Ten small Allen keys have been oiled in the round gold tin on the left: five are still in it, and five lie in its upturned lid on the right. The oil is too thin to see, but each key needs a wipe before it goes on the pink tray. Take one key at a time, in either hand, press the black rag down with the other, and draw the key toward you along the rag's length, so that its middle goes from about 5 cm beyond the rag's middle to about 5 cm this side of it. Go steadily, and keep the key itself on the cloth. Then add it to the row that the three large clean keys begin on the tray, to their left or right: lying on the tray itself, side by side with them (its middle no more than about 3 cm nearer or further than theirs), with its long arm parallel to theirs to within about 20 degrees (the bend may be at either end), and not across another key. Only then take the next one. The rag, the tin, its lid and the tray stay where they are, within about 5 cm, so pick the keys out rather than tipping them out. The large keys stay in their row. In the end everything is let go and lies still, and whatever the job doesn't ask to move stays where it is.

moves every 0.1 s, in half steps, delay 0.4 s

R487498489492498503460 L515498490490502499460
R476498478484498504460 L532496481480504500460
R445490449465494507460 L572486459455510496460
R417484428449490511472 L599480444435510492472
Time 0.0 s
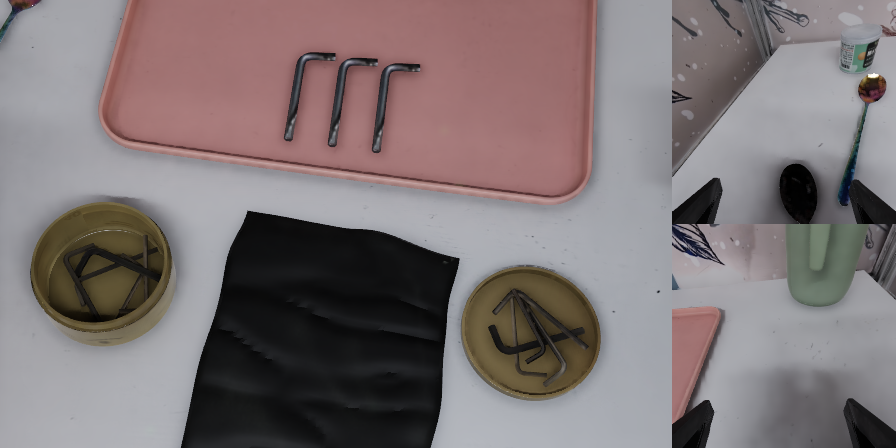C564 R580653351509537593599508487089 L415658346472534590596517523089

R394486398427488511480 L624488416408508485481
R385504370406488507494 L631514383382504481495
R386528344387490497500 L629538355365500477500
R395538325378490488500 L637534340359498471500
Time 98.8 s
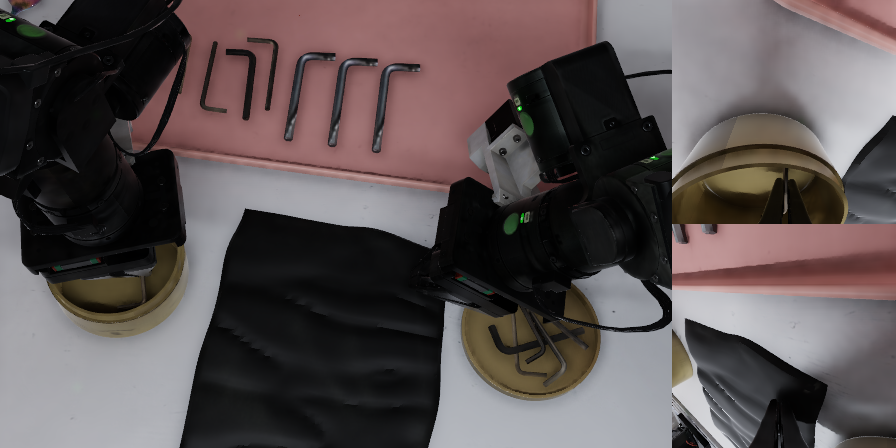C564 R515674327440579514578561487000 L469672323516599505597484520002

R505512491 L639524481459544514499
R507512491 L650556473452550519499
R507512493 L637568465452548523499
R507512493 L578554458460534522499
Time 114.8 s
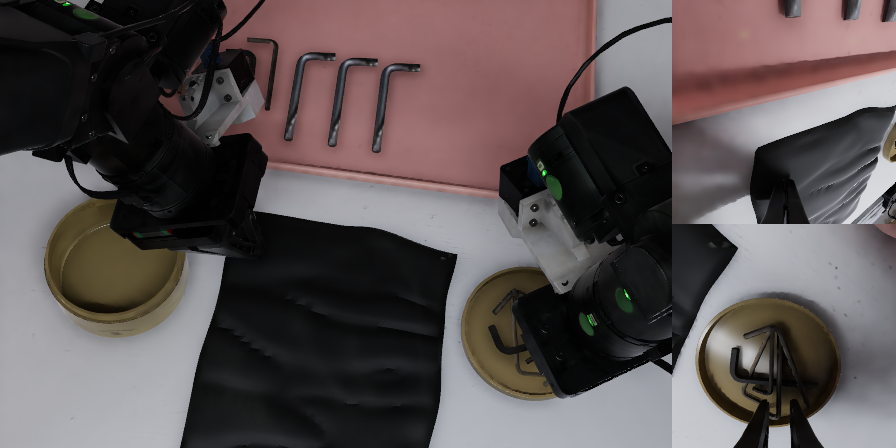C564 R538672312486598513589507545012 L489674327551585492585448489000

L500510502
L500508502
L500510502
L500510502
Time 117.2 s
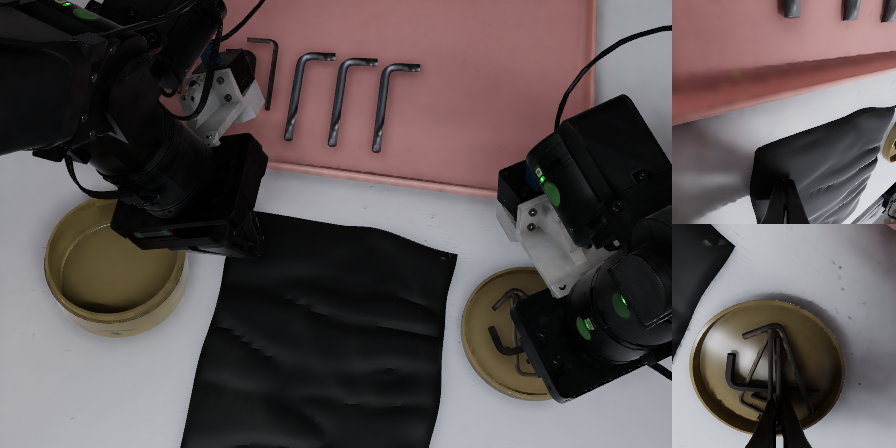C564 R538673312486598514589507545003 L489674327552585492585448489000

R496442504 L498510502
R496454504 L498510502
R498470502 L498508502
R498478500 L498510502
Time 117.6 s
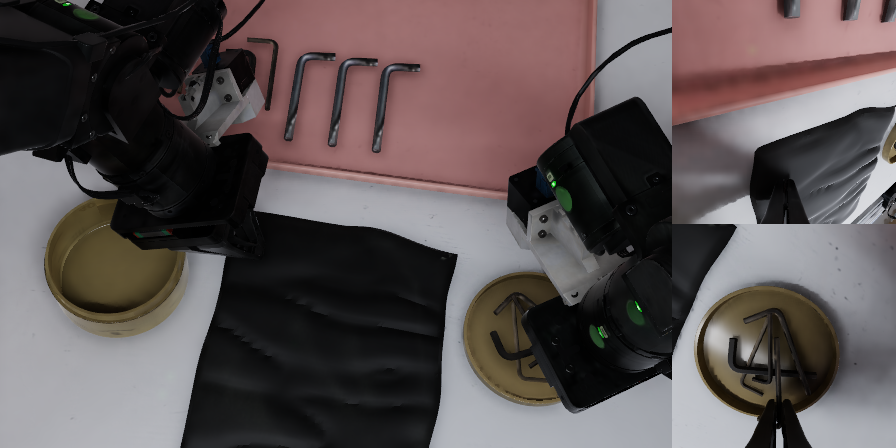C564 R539670310487598512589507545003 L489674327552585492585448489000

R497476506 L498510502
R495476509506502503498 L498510502
R493476511506502503498 L500508502
R495480509506500503498 L498510502
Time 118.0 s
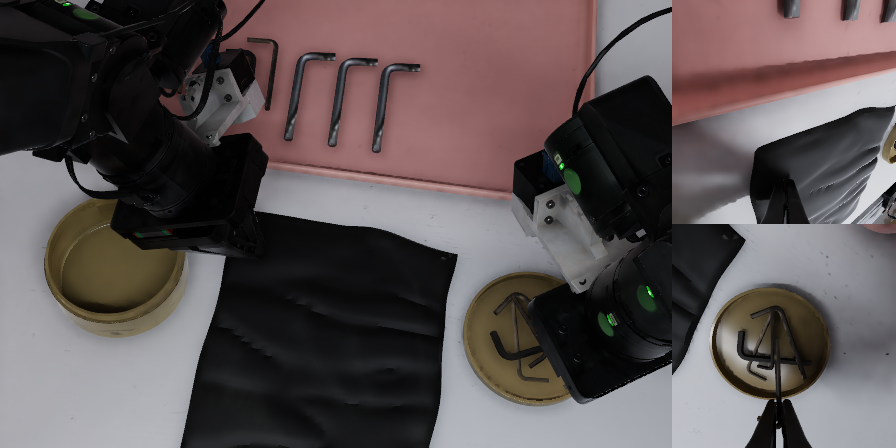C564 R540666310487598512589507545003 L489674327552585492585448489000

R497486506 L498510502
R498496500 L498510502
L498508502
L498510502
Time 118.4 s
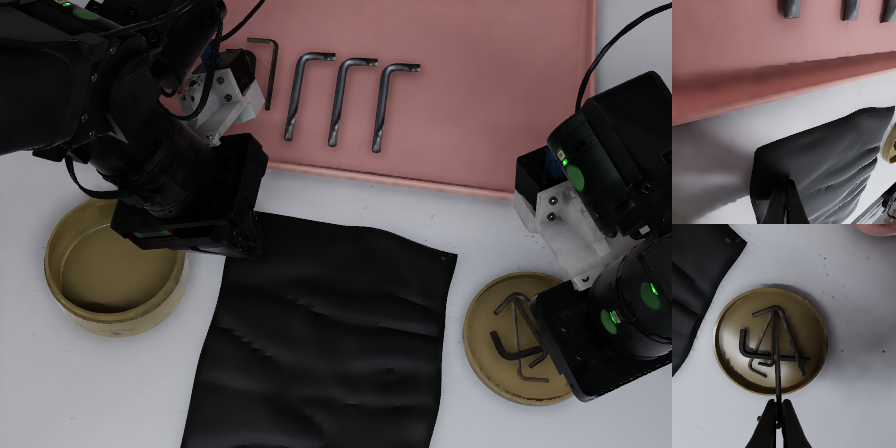C564 R539664310486598513589507545003 L489674327552585492584448489000

L498510502
L498510502
L498510502
R479500508498510500498 L498510502
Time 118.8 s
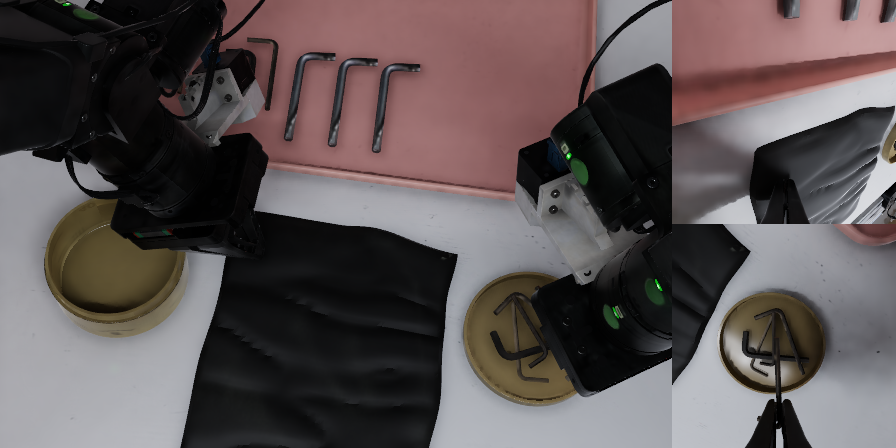C564 R539663311486598514589507545003 L489674327552585492584448489000

R457500514498522500498 L498510502
R407502533496544500498 L498508502
R373510542492564499498 L498510502
R352520552492582499498 L498510502
R353526554492592499498 L498510502
R390530543494584499498 L498510502
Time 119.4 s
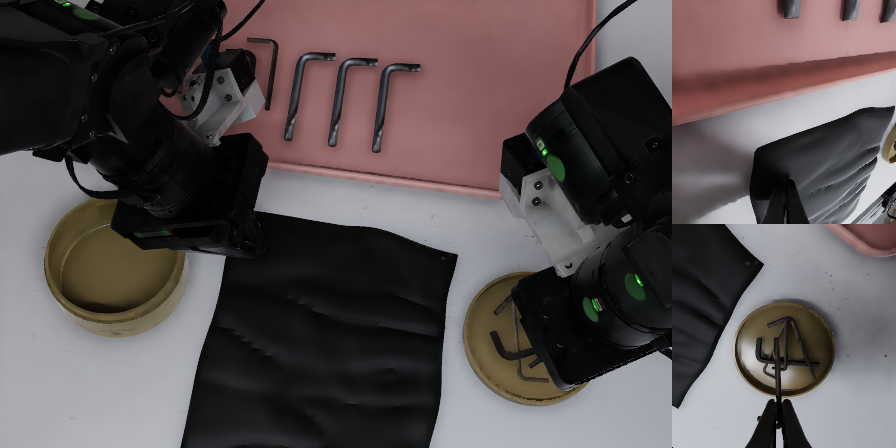C564 R534662312485598514591508542003 L489674327552585492584448489000

R425530533494572497498 L498510502
R475526514493550495498 L498508502
R501520508495532492498 L498510502
R516520500497518490498 L498510502
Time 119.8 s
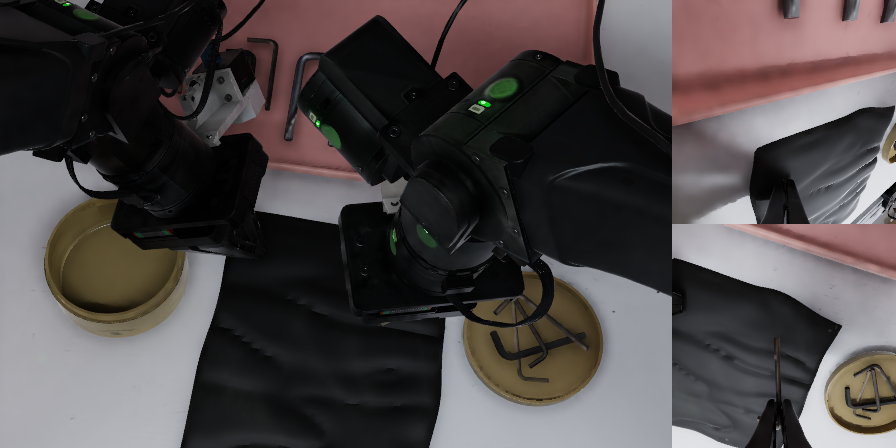C564 R508663321487598515599511512003 L489674327552585492584448489000

R516518500499510490498 L498510502
R512518503499506490498 L498510502
R512518503499504492498 L498510502
R510516501499502492498 L498510502
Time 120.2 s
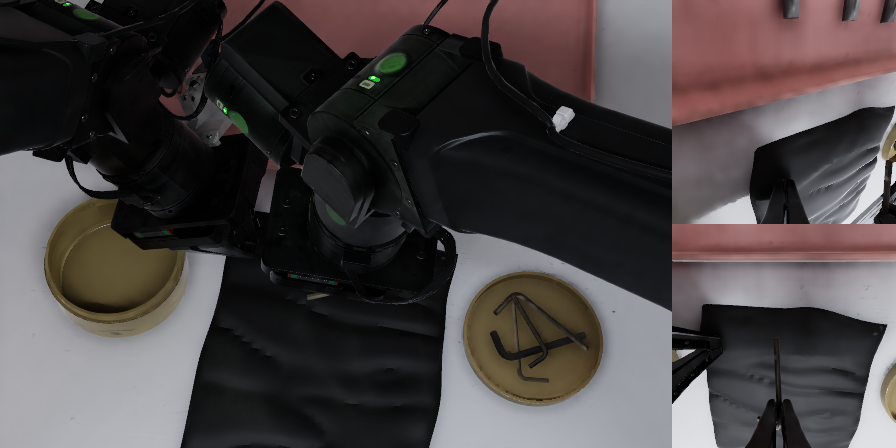C564 R501664324489598516599513489003 L489674327552585492584448489000

R506512501 L498510502
R504508500 L498510502
R502504500 L498510502
L498510502
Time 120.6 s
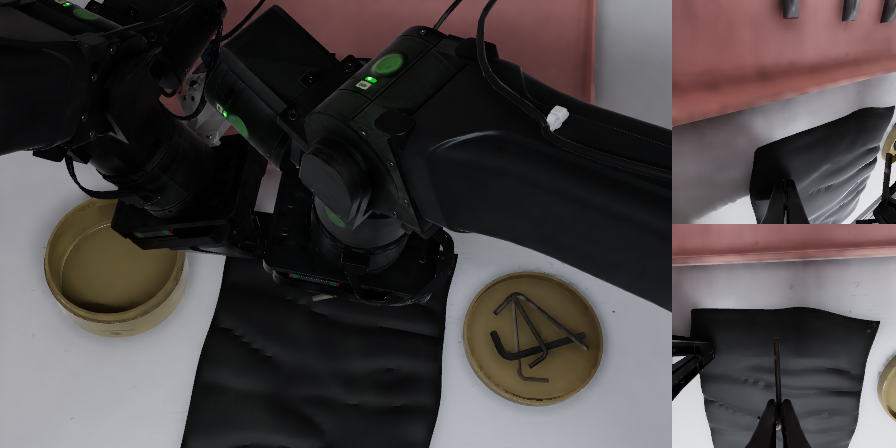C564 R502665324491598516598511485003 L489674327552585492584448489000

L498510502
L498508502
L498510502
L498510502
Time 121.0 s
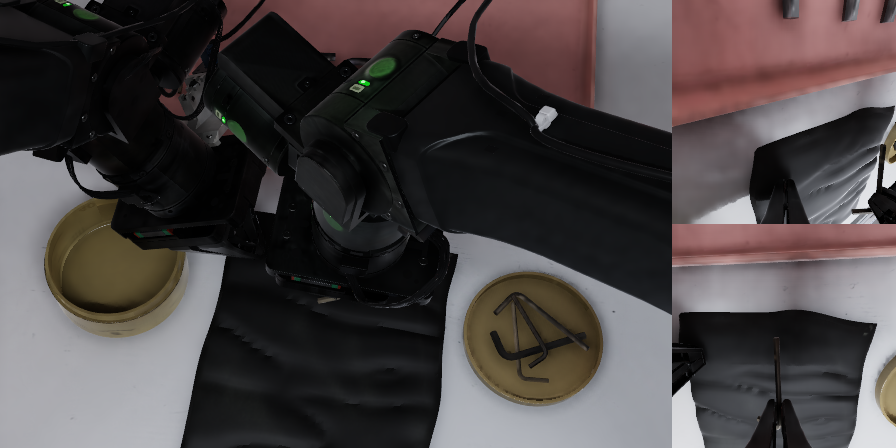C564 R503667324494599516598509485003 L490674327552585492584447489000

R500506498 L498510502
R500510500 L498510502
R500524500 L498510502
R500536500 L498510502
R502544498 L498510502
R502546498 L498510502
R499534494 L498510502
R499524490 L498510500
R496518474 L498508502
R492514461 L498508502
R491512445 L498508500
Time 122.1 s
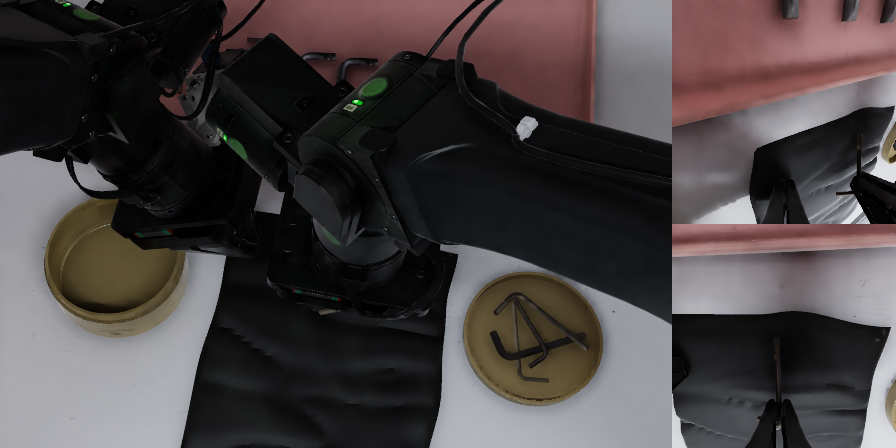C564 R503672324495599515599508485003 L490674327552585492584447489000

R487510433492500505498 L498508502
R489512423490498505498 L498508502
R492514416488498503498 L498508502
R496514418486498501498 L498508502
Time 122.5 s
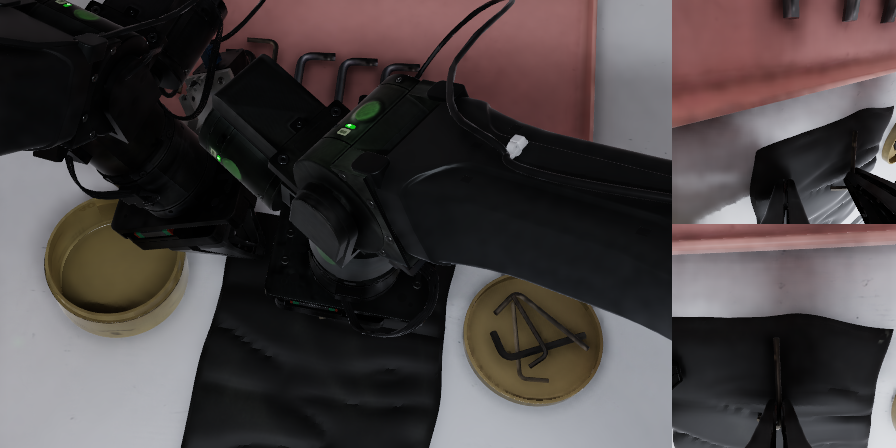C564 R503673323496598520599507485003 L490674327552585492584447489000

R498514418486500501498 L498508500
R502514417486500499498 L498508502
R504512417486500499498 L498508502
R506512415486500497498 L498508502
